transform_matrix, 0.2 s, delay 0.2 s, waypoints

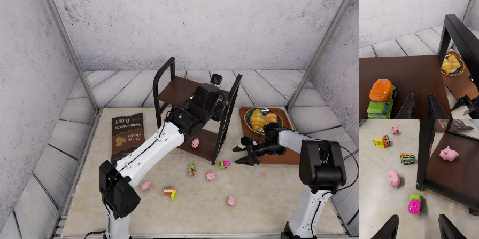R 360 -174 87, 5 85 -52, 100 -3 5, 53. L 420 -47 368, 82 -42 -38, -46 -89 -1, 16. Camera -147 86 893, 67 0 -74, -1 -100 0
right matrix: -0.026 0.998 0.050 0.360 0.521 -0.030 0.853 -0.174 0.853 0.048 -0.520 0.087; gripper: 0.053
left matrix: 0.337 -0.459 0.822 0.420 -0.183 -0.888 -0.421 -0.047 0.924 -0.009 -0.383 0.368; gripper: 0.016

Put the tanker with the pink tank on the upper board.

right matrix: 0.018 0.999 0.027 0.354 0.576 -0.032 0.817 -0.182 0.817 0.001 -0.576 0.074; gripper: 0.052
left matrix: 0.331 -0.447 0.831 0.418 -0.173 -0.894 -0.413 -0.042 0.928 -0.007 -0.373 0.374; gripper: 0.015
